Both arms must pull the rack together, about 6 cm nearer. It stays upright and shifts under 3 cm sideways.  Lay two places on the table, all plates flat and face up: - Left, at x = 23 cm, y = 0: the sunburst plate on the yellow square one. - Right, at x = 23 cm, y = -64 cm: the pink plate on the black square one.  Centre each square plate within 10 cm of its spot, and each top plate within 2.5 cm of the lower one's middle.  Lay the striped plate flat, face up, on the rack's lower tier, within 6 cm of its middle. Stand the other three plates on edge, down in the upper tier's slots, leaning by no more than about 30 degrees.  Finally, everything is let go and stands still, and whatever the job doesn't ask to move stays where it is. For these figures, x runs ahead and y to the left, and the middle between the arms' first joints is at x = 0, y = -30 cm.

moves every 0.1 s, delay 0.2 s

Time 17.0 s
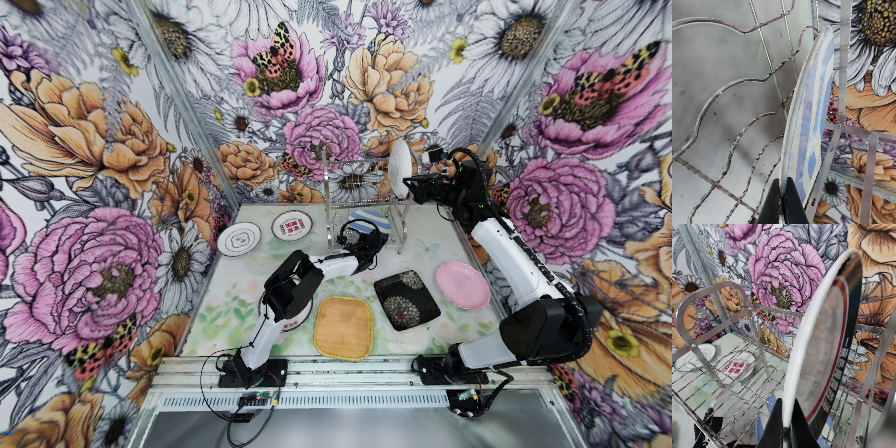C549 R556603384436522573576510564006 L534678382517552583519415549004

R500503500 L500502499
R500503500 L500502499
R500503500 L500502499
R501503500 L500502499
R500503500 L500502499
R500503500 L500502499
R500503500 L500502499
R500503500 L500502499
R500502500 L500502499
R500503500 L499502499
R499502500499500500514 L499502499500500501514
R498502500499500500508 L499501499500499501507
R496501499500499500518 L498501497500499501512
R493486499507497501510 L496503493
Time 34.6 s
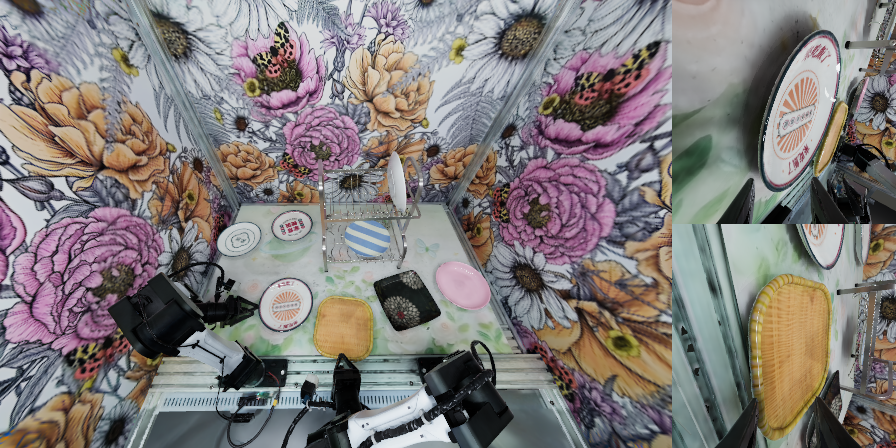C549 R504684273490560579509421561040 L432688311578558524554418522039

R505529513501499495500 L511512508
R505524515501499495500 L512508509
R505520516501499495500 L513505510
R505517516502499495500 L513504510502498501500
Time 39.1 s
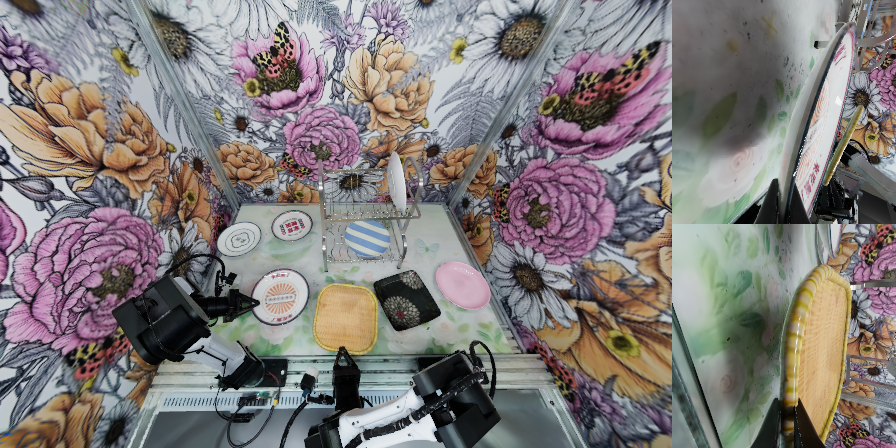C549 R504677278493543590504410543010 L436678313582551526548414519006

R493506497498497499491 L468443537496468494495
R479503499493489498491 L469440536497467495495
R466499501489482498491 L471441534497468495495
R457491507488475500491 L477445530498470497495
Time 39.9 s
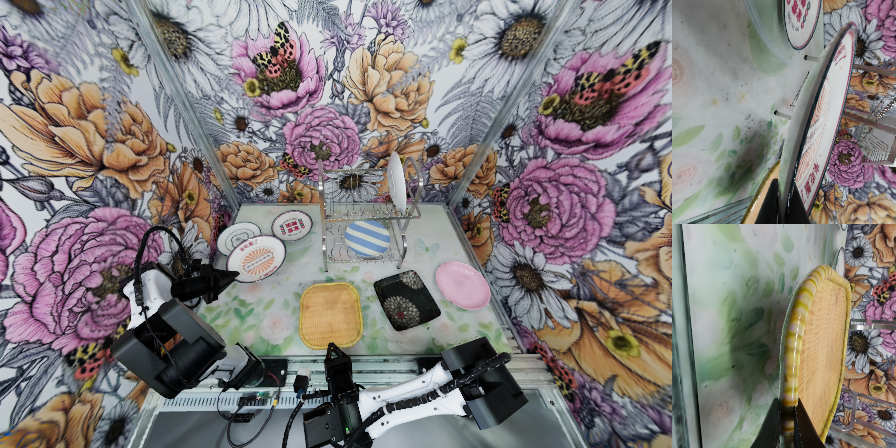C549 R495675281475554581491416553010 L423652329561552560525416547006

R442487512498458506491 L522480511508494505495
R444485512499457508491 L513489509507497505495
R444482511499456510491 L500492510507497506495
R446481510498455512491 L489492512507497507495
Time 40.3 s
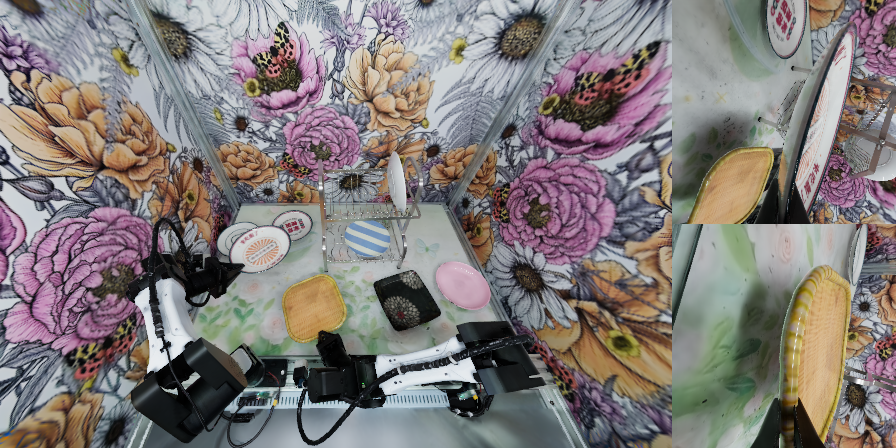C549 R488678290457560567468420551010 L431644330554552566522415548006

R447479509498454513491 L487494512508497508495
R449479508498454514491 L488494511508498508495
R450481507498453514491 L488494511508498508495
R451485507498453513491 L489494509508499508495
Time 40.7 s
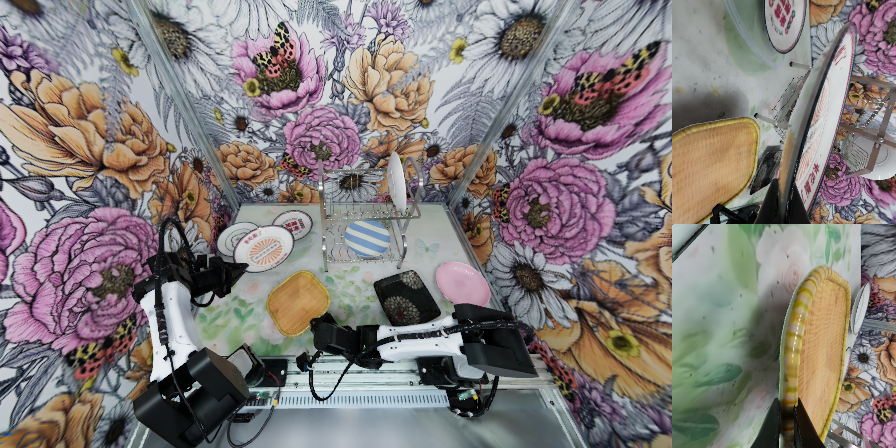C549 R481680299440565546450424541010 L433644331555551566520415549006

R451484509497453513491 L491494508507499508495
R450478513498455516491 L493495506505499506495
R452476515498457517491 L495497504504500505495
R458484513499464516491 L497499503502500502495
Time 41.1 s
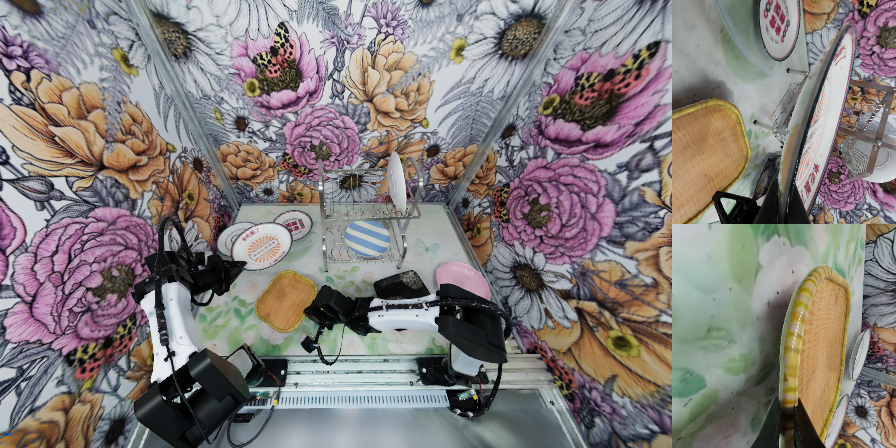C549 R474683308430568521438427528010 L431643333552550569523414546006

R464494511500471514491 L498500501
R473507502500480511491
R478515497499486510491
R482511493499489510491
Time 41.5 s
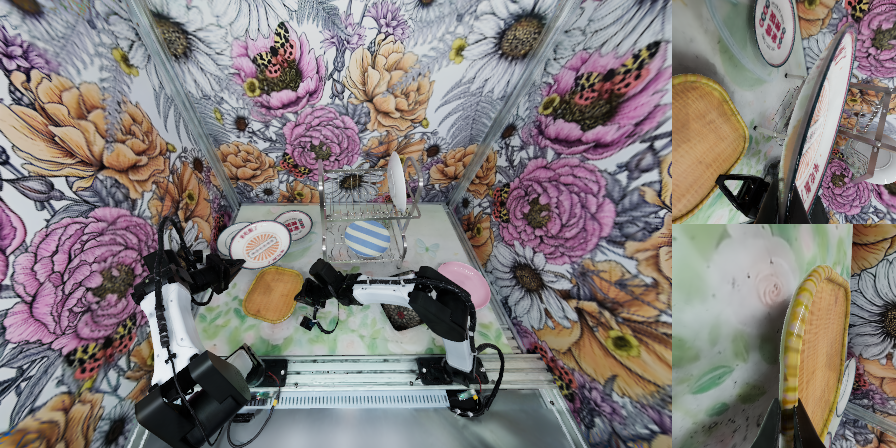C549 R465685318424565503436425515010 L430642333550550571525413543006

R481503495500490512491
R485505494499492510491
R488509493498492508491
R490508493498493507491
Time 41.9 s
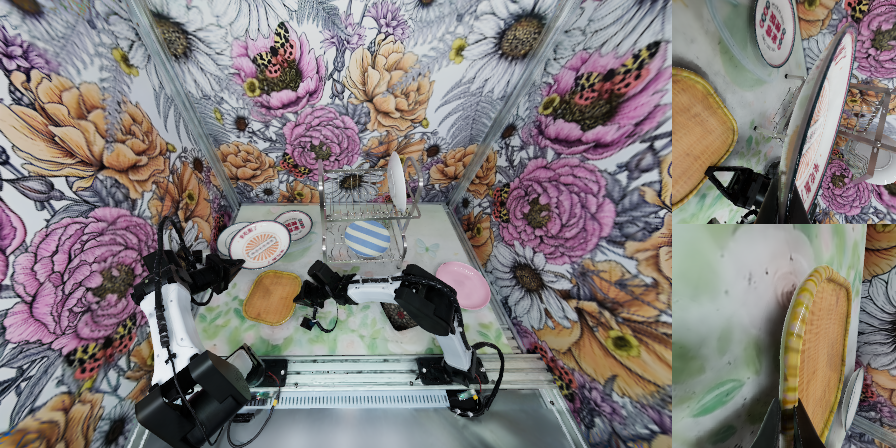C549 R464691319424565499436424513010 L430642333550550571525413543006

R492507493498493507491
R493505493498493506491
R494505493498493506491
R494505493498493505491
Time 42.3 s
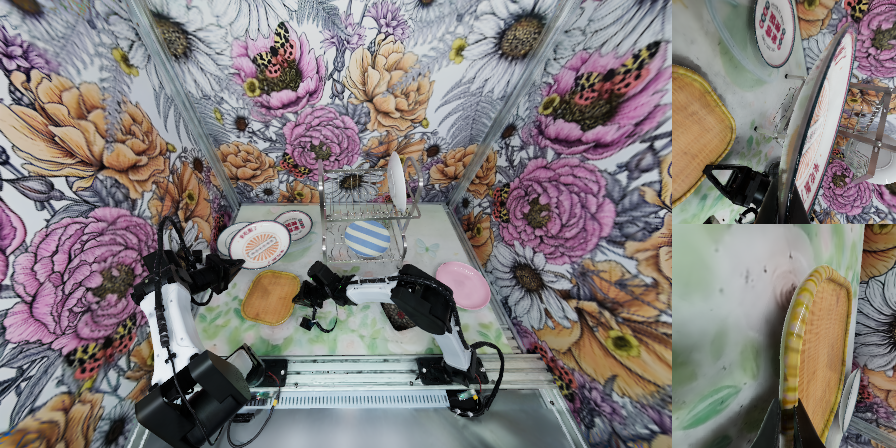C549 R462692319422563499437423511010 L430642333550550571526413543006

R494505493497493505491
R495504492497494505491
R496502492497495503491
R498500493498496502491
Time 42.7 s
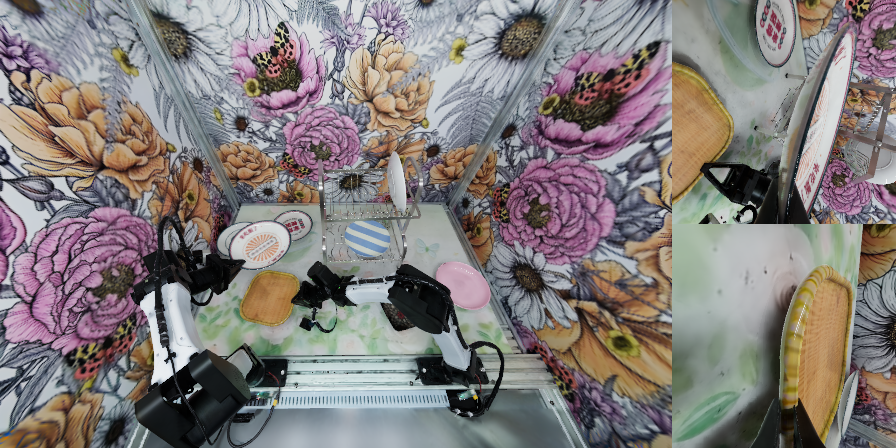C549 R461693319421561498439421510010 L430643333550550570525414544006

R499499495498497501491
R500498497
R500498497
R500498498
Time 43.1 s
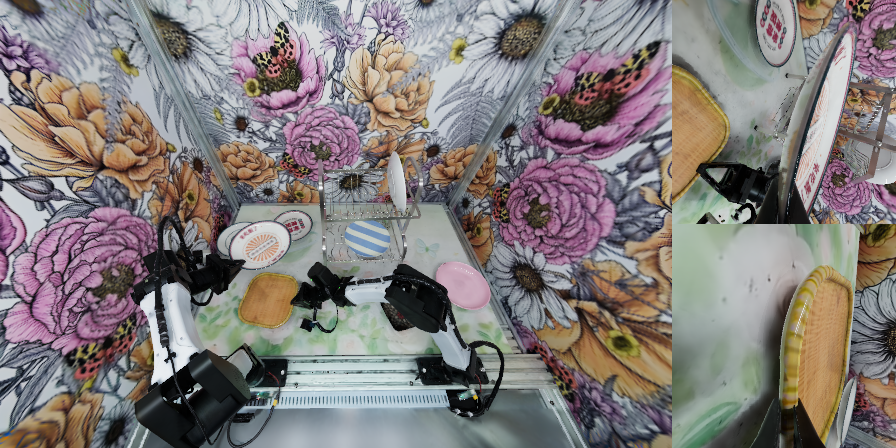C549 R461694318420560495440420509010 L430643333550550570525414544006

R499498499
R500498500
R500498500
R500498501
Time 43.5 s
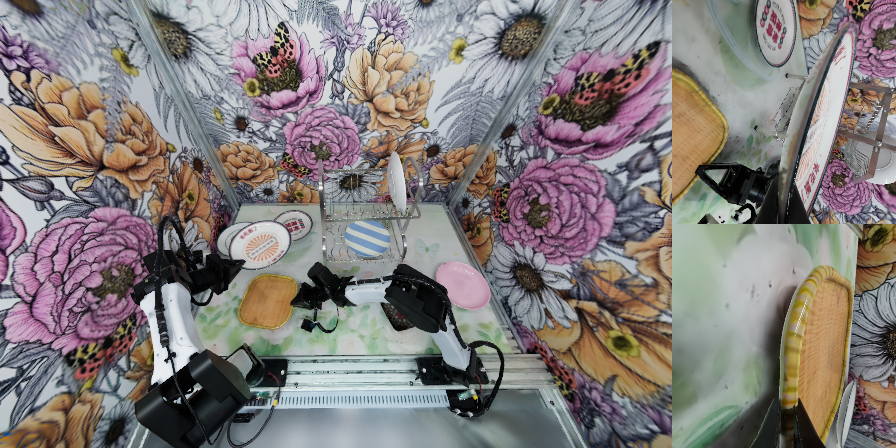C549 R461694317420559493440420509010 L430643333550550570525414544006

hold
R499498500
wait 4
R500498501500500500514
R500498501500500500510
R502497500501500500520
R503495501502500501511
